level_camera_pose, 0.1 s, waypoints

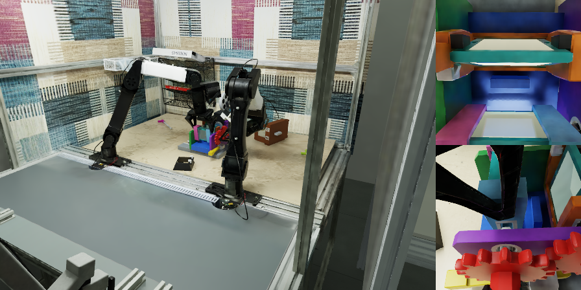R 25 482 1277, -78 49 39, 49 10 86, 20. L -66 451 1327, 12 97 22, 87 0 -50, 87. Camera 576, 0 37 93, 100 0 0
R506620569422549539549510586020 L483613582512597522587500450087

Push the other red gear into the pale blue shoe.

R505621570422550539550510586006 L484613581512597522586501450074
